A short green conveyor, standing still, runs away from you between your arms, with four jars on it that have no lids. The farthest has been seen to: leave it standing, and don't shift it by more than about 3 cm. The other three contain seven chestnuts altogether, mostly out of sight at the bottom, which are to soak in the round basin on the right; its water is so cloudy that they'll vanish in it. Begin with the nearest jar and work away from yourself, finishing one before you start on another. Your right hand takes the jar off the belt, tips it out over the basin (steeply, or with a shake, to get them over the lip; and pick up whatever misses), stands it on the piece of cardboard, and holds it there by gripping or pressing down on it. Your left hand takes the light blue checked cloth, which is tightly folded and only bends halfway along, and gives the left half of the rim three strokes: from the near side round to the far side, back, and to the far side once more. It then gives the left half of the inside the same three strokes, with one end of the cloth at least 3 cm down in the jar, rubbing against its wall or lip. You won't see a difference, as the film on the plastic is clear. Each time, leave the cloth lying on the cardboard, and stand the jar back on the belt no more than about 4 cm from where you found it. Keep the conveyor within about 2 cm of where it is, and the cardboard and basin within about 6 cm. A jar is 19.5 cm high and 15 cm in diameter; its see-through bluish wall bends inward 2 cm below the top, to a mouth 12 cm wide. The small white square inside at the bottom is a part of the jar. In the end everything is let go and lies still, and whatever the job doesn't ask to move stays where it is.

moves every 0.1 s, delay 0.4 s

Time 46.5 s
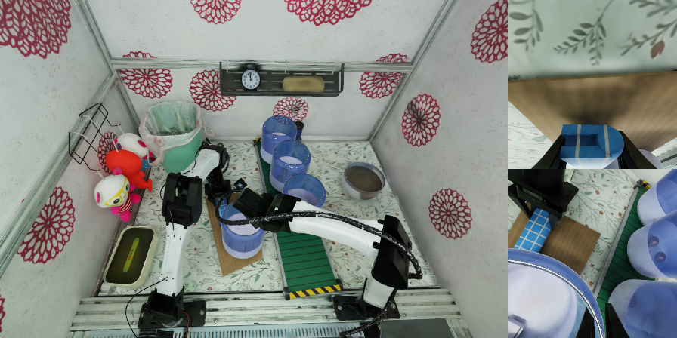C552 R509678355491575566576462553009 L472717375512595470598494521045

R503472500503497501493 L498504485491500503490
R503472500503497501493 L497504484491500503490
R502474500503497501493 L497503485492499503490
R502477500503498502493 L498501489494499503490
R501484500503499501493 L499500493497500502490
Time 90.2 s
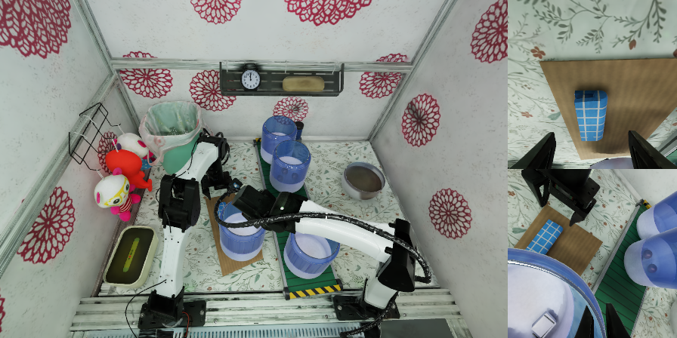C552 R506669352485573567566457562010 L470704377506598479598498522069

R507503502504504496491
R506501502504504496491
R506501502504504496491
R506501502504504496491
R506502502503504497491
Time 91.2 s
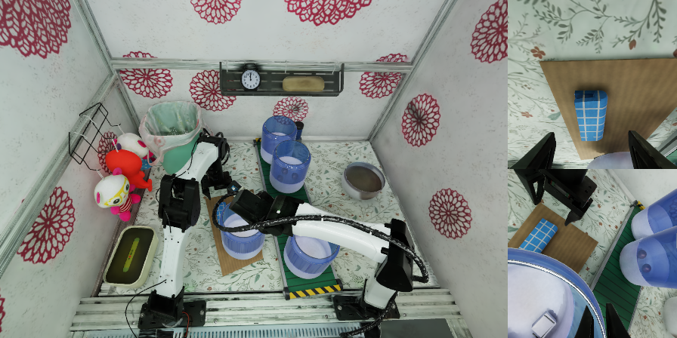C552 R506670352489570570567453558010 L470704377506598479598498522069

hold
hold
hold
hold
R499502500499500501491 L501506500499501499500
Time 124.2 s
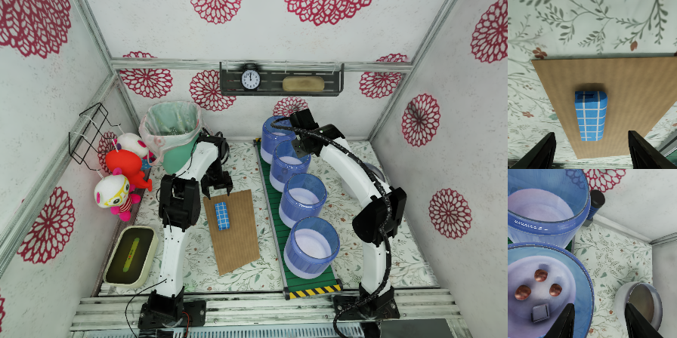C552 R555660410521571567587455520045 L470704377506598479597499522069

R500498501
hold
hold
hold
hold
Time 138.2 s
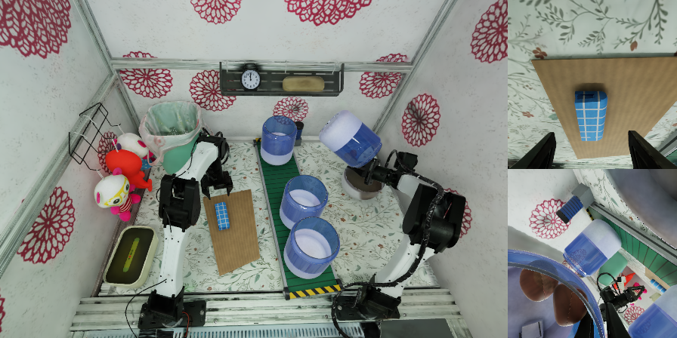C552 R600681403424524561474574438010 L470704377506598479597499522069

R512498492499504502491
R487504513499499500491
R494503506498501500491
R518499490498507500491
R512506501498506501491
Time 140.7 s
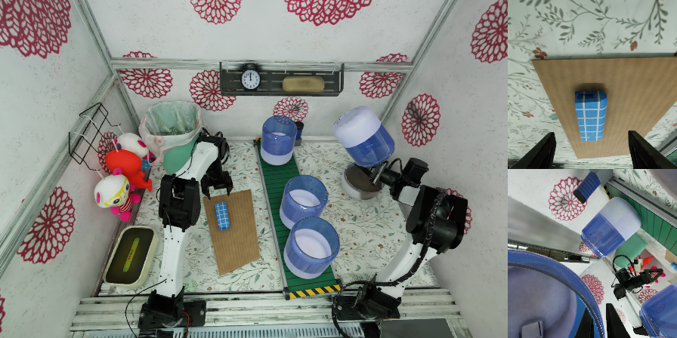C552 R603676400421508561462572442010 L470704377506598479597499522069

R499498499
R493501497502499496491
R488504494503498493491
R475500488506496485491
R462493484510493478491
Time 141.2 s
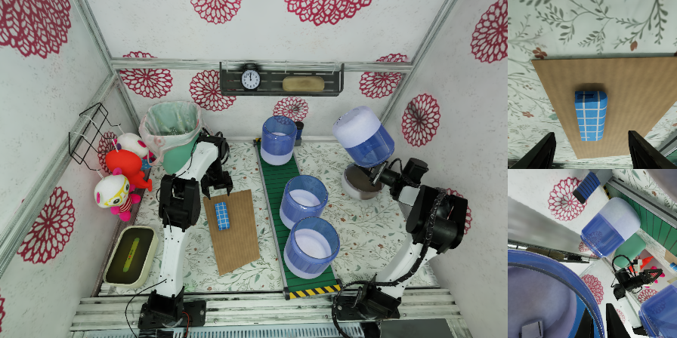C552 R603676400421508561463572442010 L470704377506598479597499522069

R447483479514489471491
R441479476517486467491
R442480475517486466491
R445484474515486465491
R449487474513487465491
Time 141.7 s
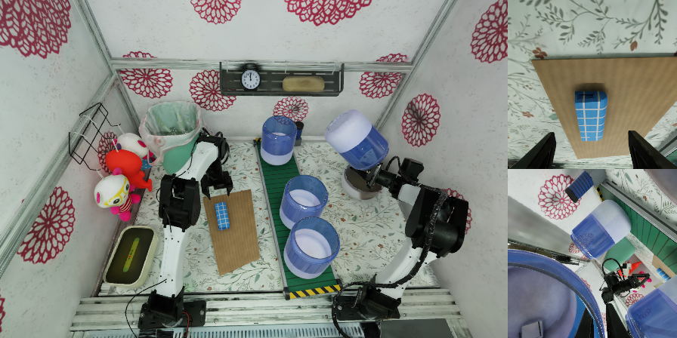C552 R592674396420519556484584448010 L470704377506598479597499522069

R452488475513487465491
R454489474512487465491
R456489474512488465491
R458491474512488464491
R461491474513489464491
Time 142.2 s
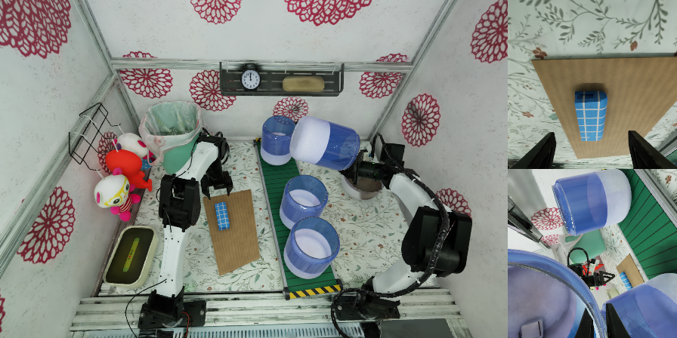C552 R571665389421539548527591470010 L470704377506598479597499522069

R464493475513489464491
R466494476513490464491
R468496477514490465491
R470497478515491465491
R473501479515492465491
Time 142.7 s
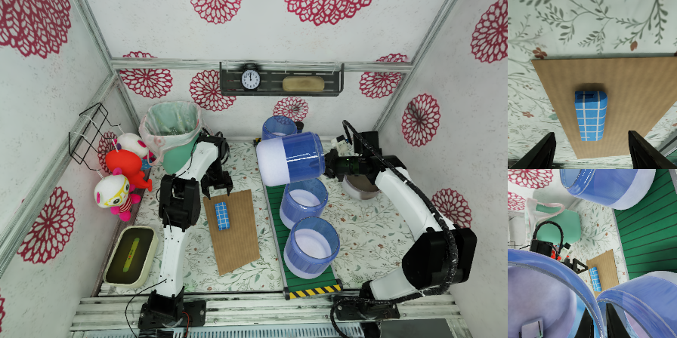C552 R551658380434562543568573499010 L470704377506598479597499522069

R474505482515492465491
R475510485515492465491
R477515487515493464491
R478518486516493464492
R478516485517493464492
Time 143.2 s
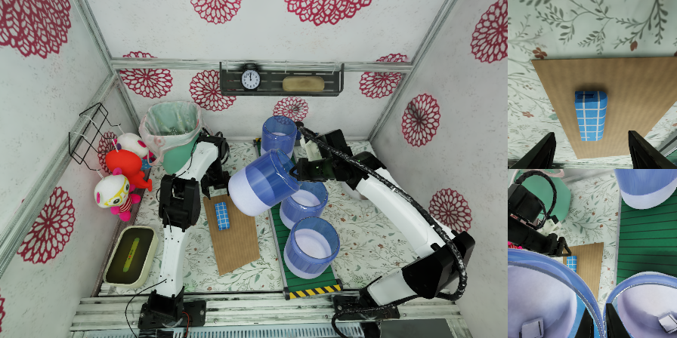C552 R533654368453575546588536530010 L470704377506598479597499522069

R477515486518493466492
R476513487519493468492
R477516488517494472492
R478518490516495476492
R485521494512498483492
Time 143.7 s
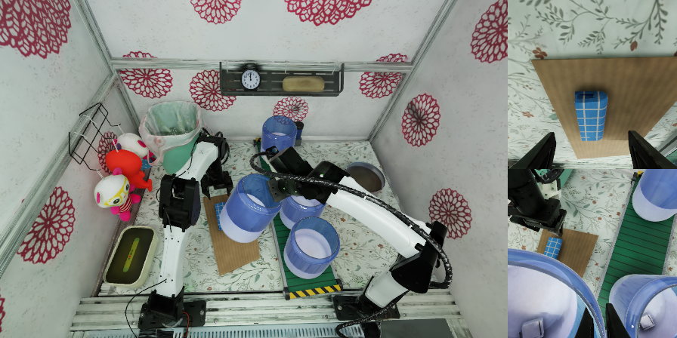C552 R517659358475581554585491552010 L470704377506598479597499522069

R491522497509500489492
R499518501507502493492
R503518502505504495492
R504514503504504496492
R504511503503504497492
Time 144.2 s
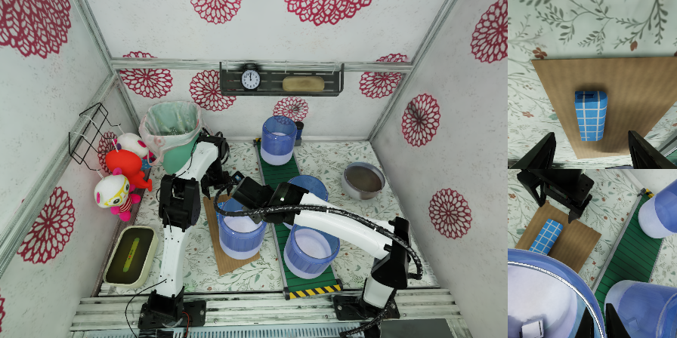C552 R506667351487577562570463560010 L470704377506598479597499522069

R503509503503504498492
R503509503503504497492
R504509502503504497492
R504509502503504497492
R504509502503504497492
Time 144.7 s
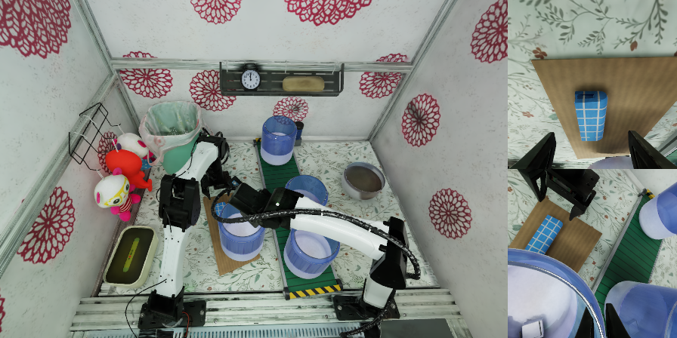C552 R506669351488577563570461560010 L470704377506598479597499522069

R502506502502503499492
R501502502
hold
R500498500
hold
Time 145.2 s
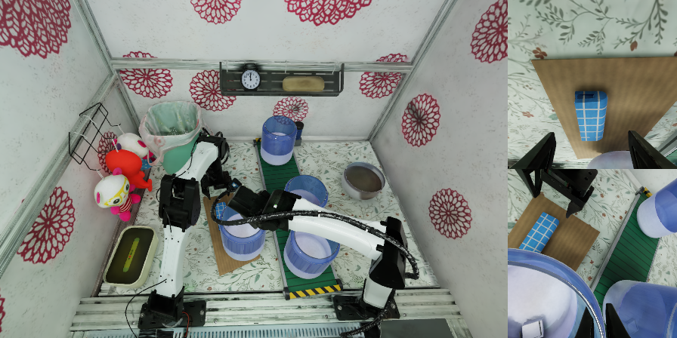C552 R507671351492576565570458558010 L470704377506598479597499522069

hold
hold
R499501500 L501506500499501499500
R497502500500500501492 L503512499497503498500
R497507500 L504525497496503497500
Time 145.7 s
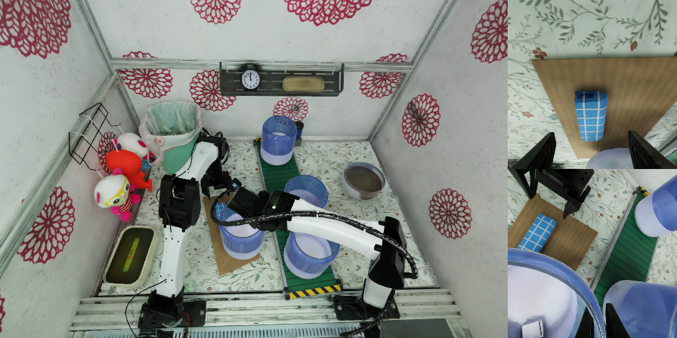C552 R507671352492575566571458556010 L470704377506598479597499522069

R497513500500500502492 L504538496494504497500
R499516500 L504545493494503498500
R499515500 L504544493496502499500
R498510501 L503534493497501499500
R497507501500499502492 L504524494498501499500
R498506500 L503514498
R499508500499499501492 L502510497
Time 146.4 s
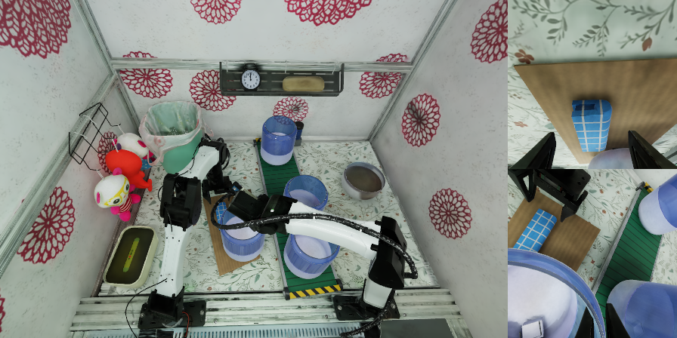C552 R507677351493576565571458557010 L470714374506596473598499520069

R499508500 L502507498
R498508500 L502506498
R498508500 L503504499
R498508500 L502504499
R498508500 L502504499
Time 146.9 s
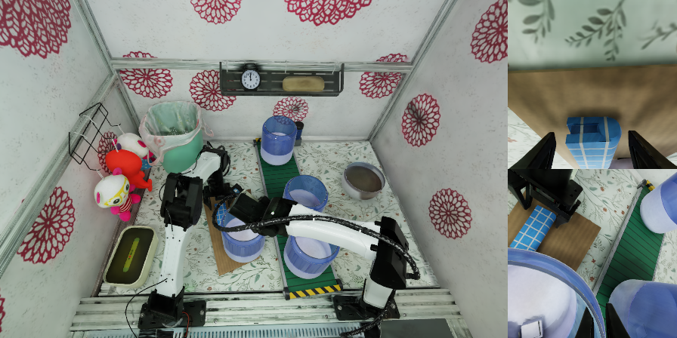C552 R508678351493575566571458556010 L470718372506596472598500519069

R498508500 L502504499
R498508500 L502503499
R498508500 L501503499
R498508500 L501503498
R497508500 L500503499
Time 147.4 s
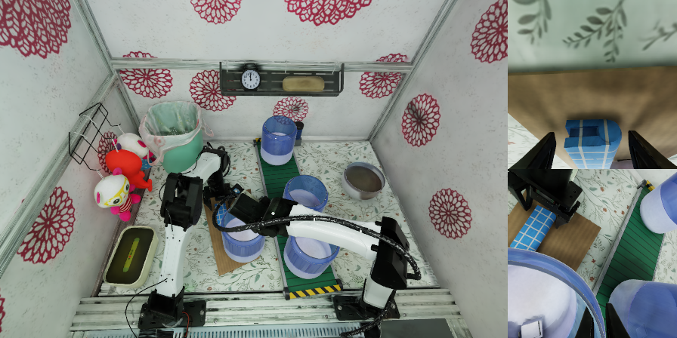C552 R508678351492575566571458556010 L470719372507596472598499519069

R497508500 L500503499
R498508500 L499502500
R498507500
R498507500
R498508500
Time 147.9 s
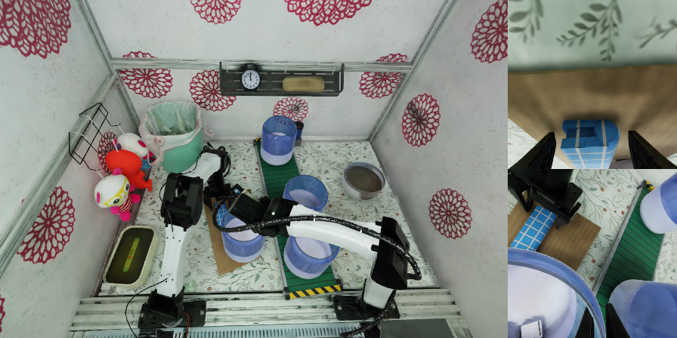C552 R508678351492575566571458556010 L471719372507596472598498519069

R498508500
R498508500
R497507500 L500499500499500500460
R498508500 L500499500499500500460
R498507500 L500499500499500500460
R498507500 L500499500500499500460
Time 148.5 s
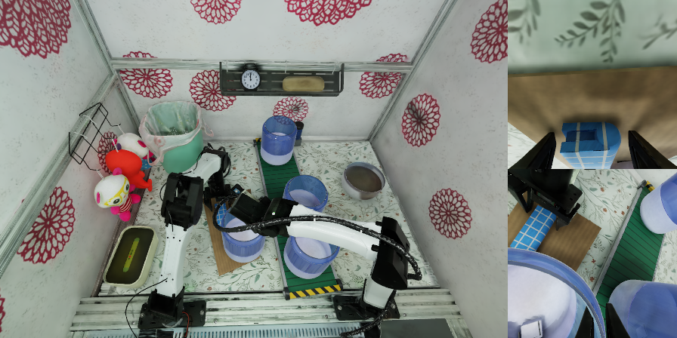C552 R508678351492575566571458556009 L471720372507596471598499519060

R498507500 L500499500500499500460
R498508500 L500499500500499500460
R498507500 L499494499499500500490
R498507500 L499490497
R498508500 L495480496
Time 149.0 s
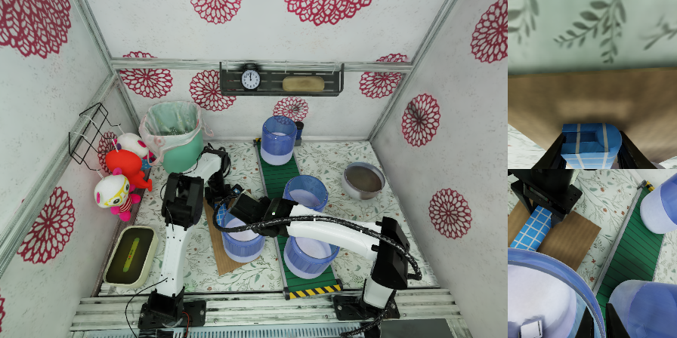C552 R508678351492575566571458556009 L471720372507595471598499519045

R498507500 L490472494500499500490
R498507500 L480458492503496499490
R498508500 L471445491507494497490
R498508500 L462431483510490496490
R498507500 L459427475511487495490
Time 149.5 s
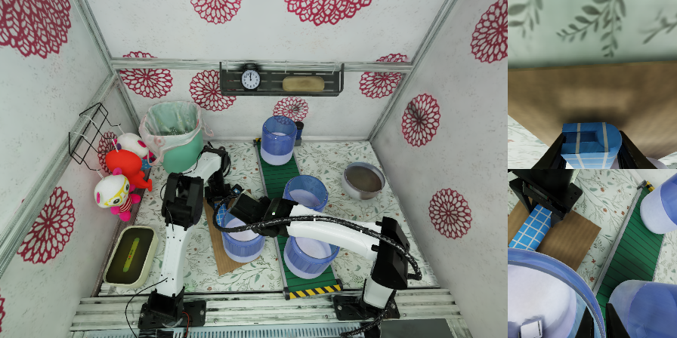C552 R508678351492575566571458556009 L470717371506595468598500519045

R498507500 L465429465510484495490
R498508500 L473433459509481494490
R498508500 L483436455508477494490
R498508500 L489436453508473493490
R498507500 L498439452510469493490
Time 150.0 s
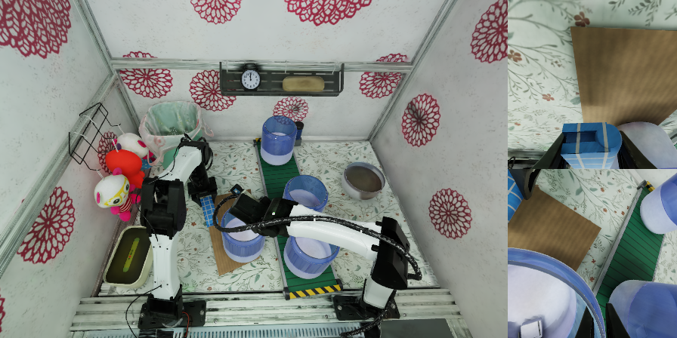C552 R508678351492575566571458557009 L455694363515597481594492534045

R498507500 L504441451511465493490
R498507500 L514448453512462493490
R498507500 L519454458514460493490
R498507500 L525466465514461493490
R498507500 L528474472515461493490
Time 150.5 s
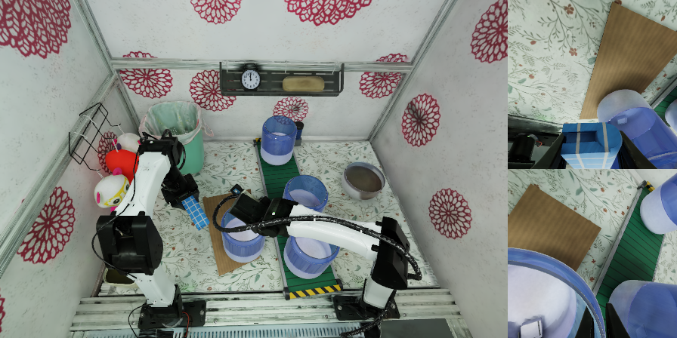C552 R508678351492575566571458557009 L452670345525597502576479561045

R498507500 L528484481515465494490
R498507500 L527490488516467495490
R498507500 L526498494514474495490
R498507500 L524502498513480496490
R498507500 L518505502510487497490
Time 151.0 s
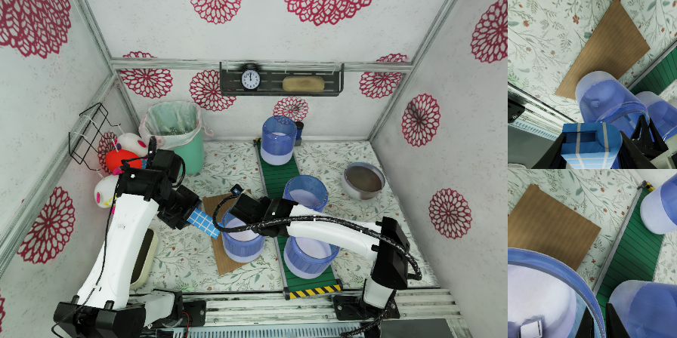C552 R508678351492575566571458557009 L464658329526593524551465579045

R498507500 L513506503508494498490
R498507500 L506502506507495498490
R498507500 L501498507507496498490
R498507500 L500494508508497498490
R498507500 L499494507507497498490
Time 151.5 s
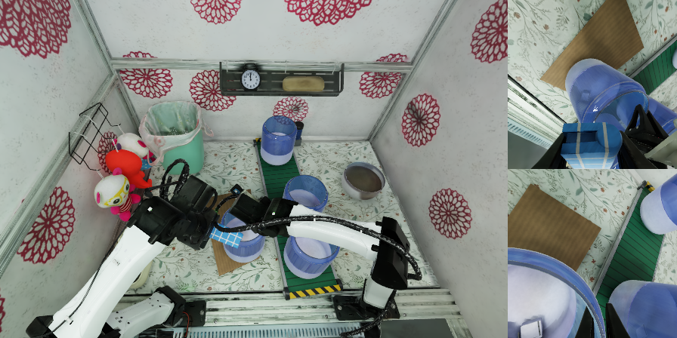C552 R508678351492575566571458557009 L475662322523592533540460582045

R498507500 L499494507507497498490
R498507500 L499495506507497498490
R498507500 L499495505506498498490
R498507500 L500497504504499499490
R498507500 L500498503
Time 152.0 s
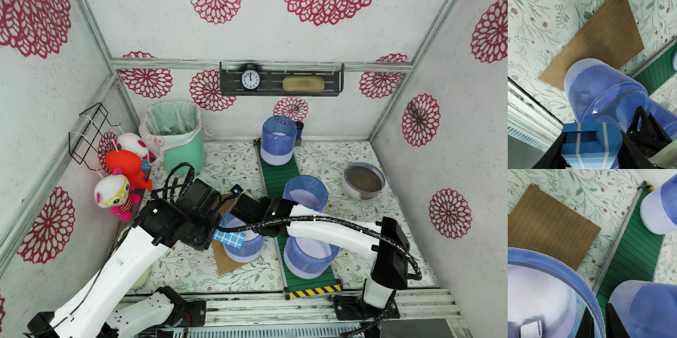C552 R508678351492575566571458557009 L475662323523591535538458582045

R498507500
R498507500
R498507500
R498507500
R498507500 L506510501500499499490
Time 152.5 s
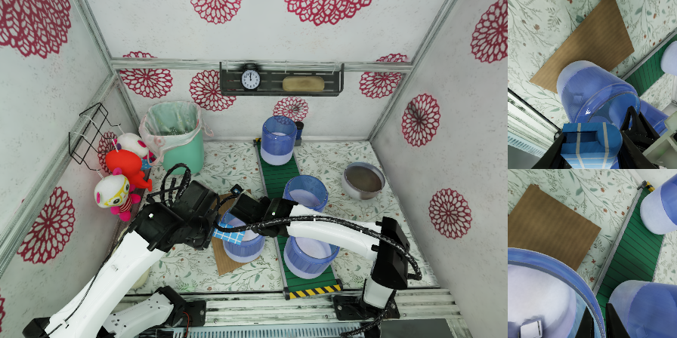C552 R508678351492575566571458557009 L475661324523589540536454581045

R498507500 L511518502502499498490
R498507500 L509523500501500499490
R498507500 L505519500
R498507500 L502508500502501499490
R498507500 L501503498500503500490
R498507500 L497501498499507501490
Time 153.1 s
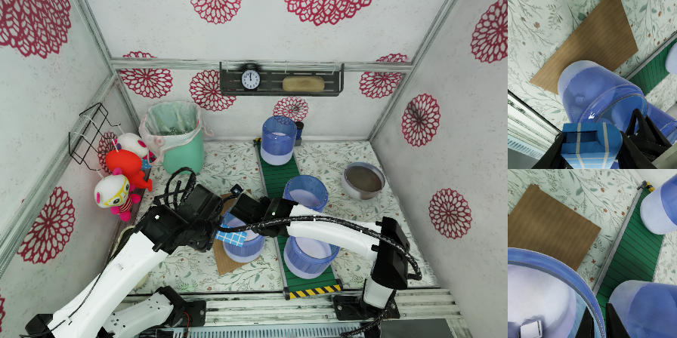C552 R508678351492575566571458557009 L477668323523589539537455581045

R498507500 L492501499499511501490
R498507500 L486498508500514500490
R498507500 L482495517501516500490
R498507500 L483494532502516500490
R498507500 L488491546503516500490
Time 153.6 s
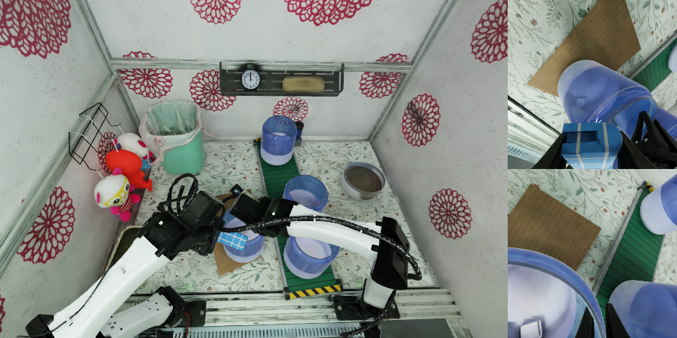C552 R508678351492575566571458557009 L476669325525588539540453579045

R498507500 L496490558503515499490
R498507500 L502491566504513499490
R498507500 L514491565505512498490
R498507500 L523489563506510498490
R498507500 L532490553506509498490
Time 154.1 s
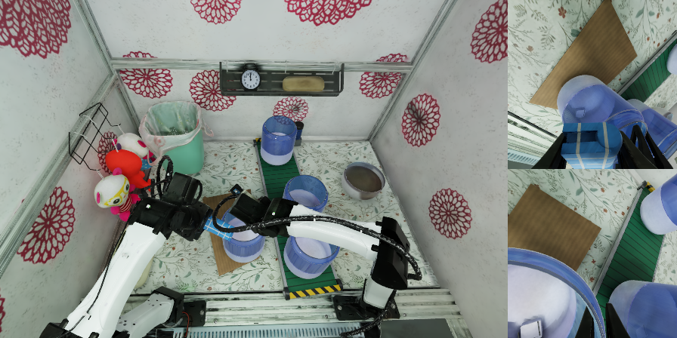C552 R508678351492575566571458557009 L467670337527590534546457577045

R498507500 L538492542505508498490
R498507500 L538495526503508498490
R498507500 L534495516502507498490
R498507500 L513498505500503498490
R498507500 L495499498
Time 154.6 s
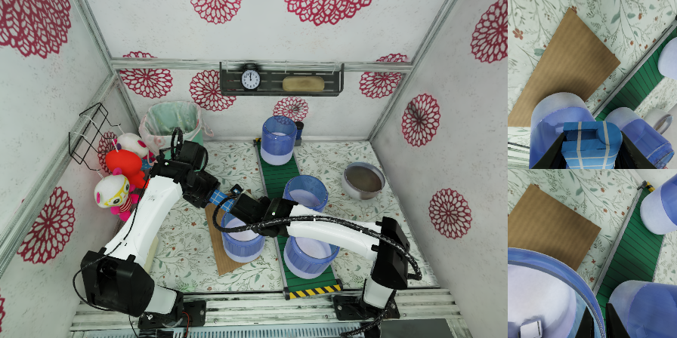C552 R508678351492575566571458557009 L474669359530590532554456571045

R498507500 L478500488498497499490
R498507500 L467501478498494499490
R498507500 L460501461498490501490
R499507500 L460501449496488502490
R499507500 L471503438495486502490
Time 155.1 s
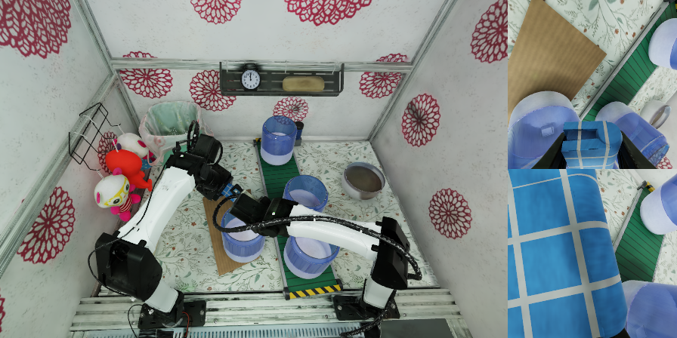C552 R508678351492575566570458557009 L478668362534588533555453569045

R499507500 L480505433494483502490
R499507500 L492506435495483501490
R499507500 L502506438496483501490
R499507500 L511507451497486500490
R499507500 L516509463497487500490
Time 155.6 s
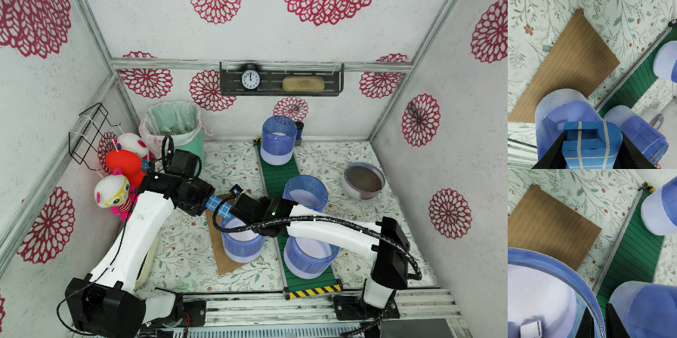C552 R507678351491575566570458557009 L467668345528588539544453576045

R499507500 L518508477497493501490
R499507500 L519505486498497501490
R499507500 L506502493499503501490
R499507500 L495501497499509501490
R499507500 L485498510500511500490
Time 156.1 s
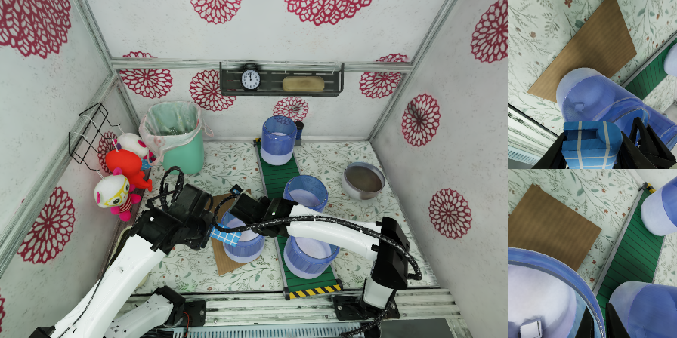C552 R507678351491575566570458557009 L475669325525588540538453580045

R499507500 L483494517501515500490
R499507500 L485492532502516499490
R499507500 L490490545503517499490
R499507500 L497488558503515498490
R499507500 L503490565504514498490
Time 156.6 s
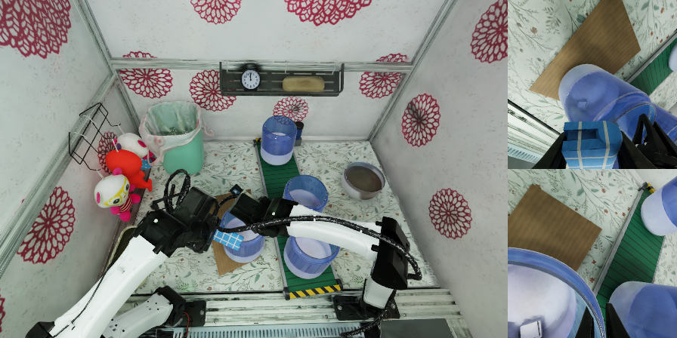C552 R507678351491575566570458557009 L471670328525589539542454578045

R499507500 L515491564504512498490
R499507500 L523489561505510498490
R499507500 L532490550505509498490
R499507500 L538493539504509498490
R499507500 L537495523502509498490
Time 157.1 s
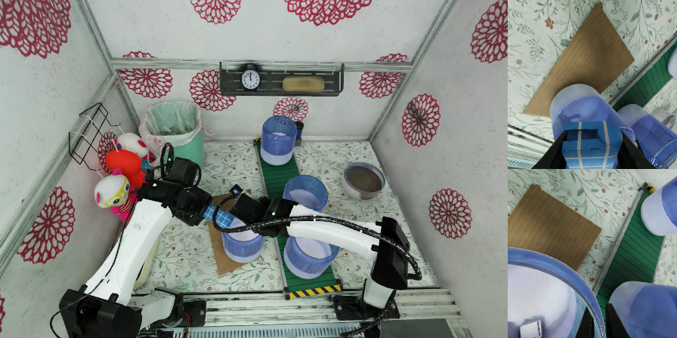C552 R507678351491575566570458557009 L468670350528590532550458575045

R499507500 L533496513501507498490
R499507500 L519494507500505498490
R499507500 L509492503500504499490
R499507500 L500484511504505499490
R499507500 L496476518509507499490
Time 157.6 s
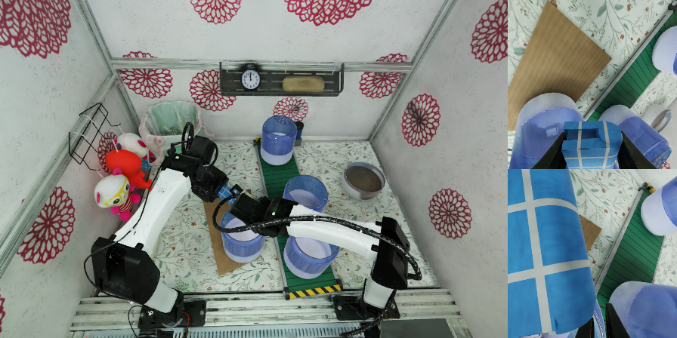C552 R507678351491575566570458557009 L479669362532589532557455569045

R499507500 L493468530521512500490
R499507500 L490464538530515501490
R499507500 L490465535538521501490
R499507500 L491463527544524501490
R499507500 L492463510546527502490
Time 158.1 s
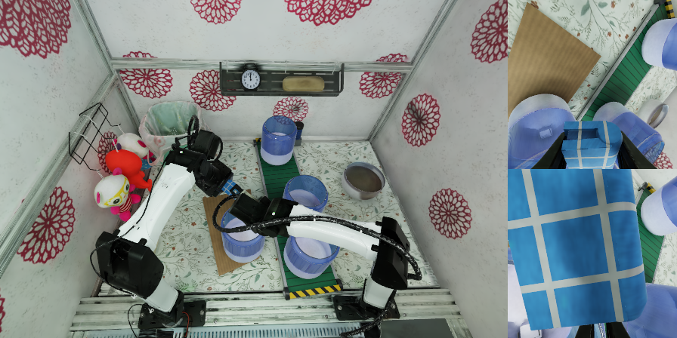C552 R507678351491575566570458557009 L479663368533586540562449560045

R499507500 L495459500547529502490
R499507500 L498458489548531502490
R499507500 L500457481547532502490
R499507500 L504457472547532502490
R499507500 L507456465547532502490
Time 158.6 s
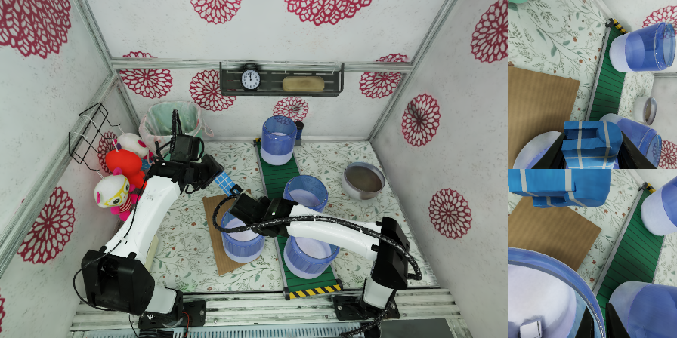C552 R507678351491575566570458557009 L472659372543565562573434518045

R499507500 L512455459547532501490
R499507500 L514454454547532501490
R499507500 L518455450548533502490
R499507500 L520457446548532503490
R499507500 L523465442547532504490
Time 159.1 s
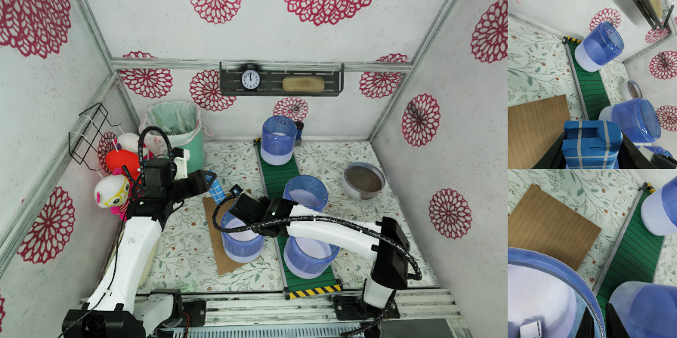C552 R507678351491575566570457557009 L469651360563534570571439466045

R499507500 L523472439546531506490
R499507500 L521481443541527506490
R499507500 L519489448536524506490
R499507500 L514495462525517505490
R499507500 L509500474516512503490
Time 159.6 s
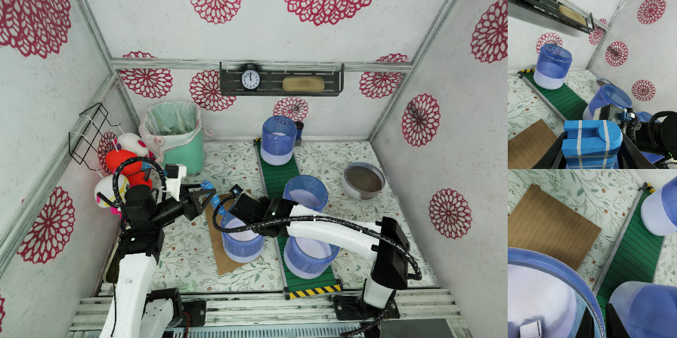C552 R507678351491575566570457557009 L474643344581506558556463426045

R499507500 L506497484510507502490
R499507500 L504496490507505502490
R499507500 L502495493505504501490
R499507500 L502495494504503501490
R499507500 L502495494504503501490
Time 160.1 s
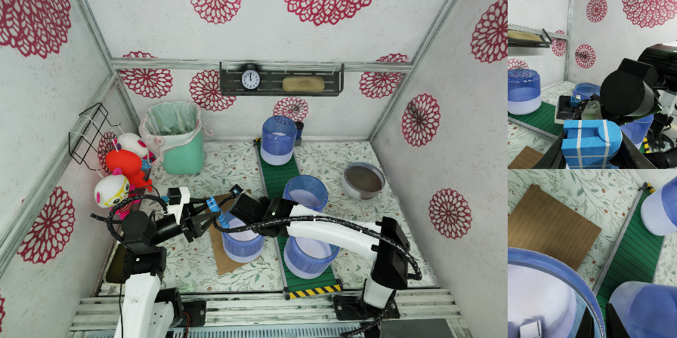C552 R507678351491575566570457557009 L479644331590496543542488410045

R499507500 L502497495503503501490
R499507500 L501497496503502501490
R499507500 L501497497
R499507500 L500498498
R499507500
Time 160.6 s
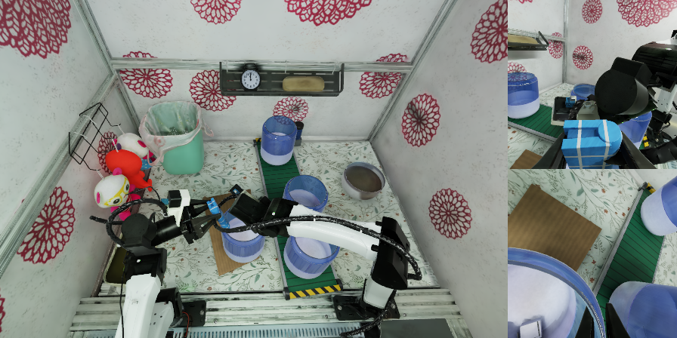C552 R507678351491575566570457557009 L479643330591495541541490409045

R499507500
R499507500
R499507500
R499507500 L502504502502499500490
R499507500 L504508503503498501490
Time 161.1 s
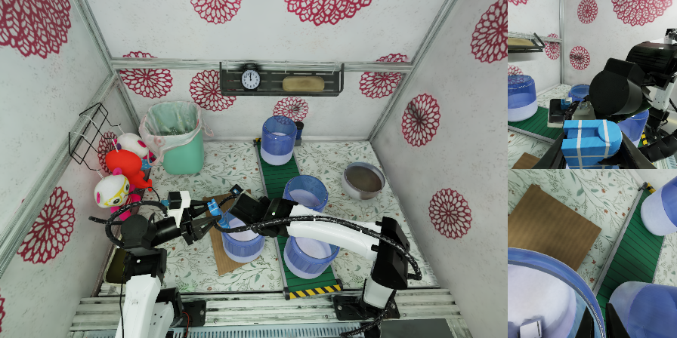C552 R507678351491575566570457557009 L480642329592495540539492408045

R499507500 L509519502504498501490
R499507500 L513527503504498501490
R499507500 L516531501504499500490
R499507500 L516529501505498500490
R499507500 L517529499504500499490
R499507500 L518530496502501499490
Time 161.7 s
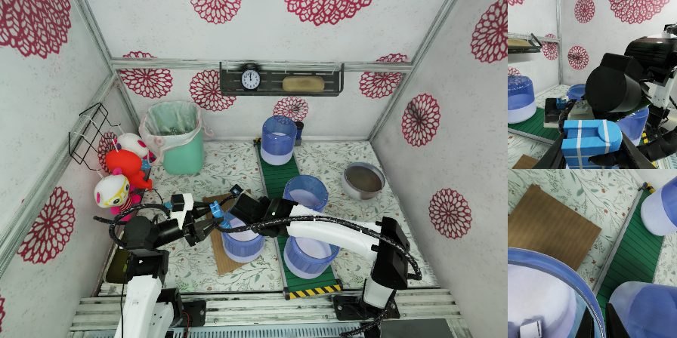C552 R507678351491575566570457557009 L484648328593495537537494407045

R499507500 L515528492499503499490
R499507500 L513524488497505500490
R499507500 L503517486496505501490
R499507500 L496515483494506502490
R499507499 L484512490495503503490
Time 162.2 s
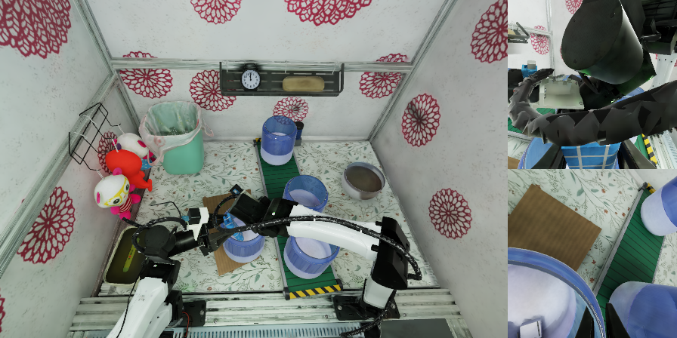C552 R507678351491575566570457557009 L490659326594493535534495406045

R499507499 L474509496497501504490
R500508500498502500492 L476509519496499503490
R500508500498502500492 L481509537494498503490
R501507500498502500492 L498510549491500502490
R501507500498502500492 L506510555491497501490
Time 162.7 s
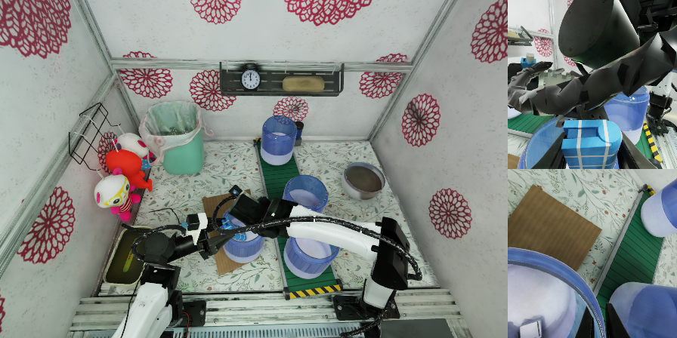C552 R507678351491574566569457558009 L485659326592492539539500408045

R501507499 L515509548493497501490
R501507499 L522505539495499502490
R501507499 L520500527498500502490
R501507500 L519498519499501501490
R501507500 L505500508500499500490
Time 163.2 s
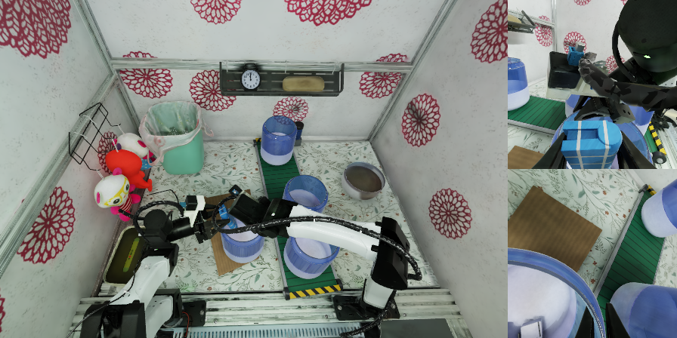C552 R507678351491574566570458558009 L486663340595500532531487406045

R501507499 L494502502500497500490
R501507499 L481501492501495499490
R501507499 L473502483500494499490
R502507500 L471505471498493498490
R502507500 L472508465496492498490
